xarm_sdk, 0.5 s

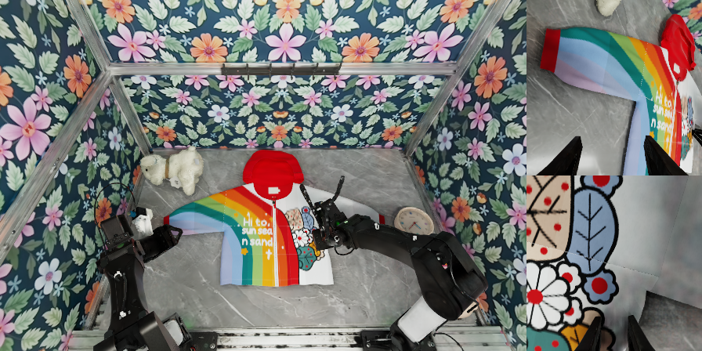R 307 -129 26, 34 9 -94, 26 -97 0, 25. L 271 348 130, 63 -33 -71, 23 -79 57, 57. Camera -94 77 902, 61 -1 -79, -1 -100 0
right.set_servo_cartesian([307.5, -129.2, 26.3, 179.7, -20.7, 14.9])
right.set_gripper_position(227)
left.set_servo_cartesian([270.9, 348.3, 129.8, 141.1, -24.7, 34.8])
left.set_gripper_position(519)

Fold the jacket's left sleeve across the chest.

right.set_gripper_position(0)
left.set_servo_cartesian([294.7, 356.0, 104.7, 133.0, -15.6, 62.0])
left.set_gripper_position(424)
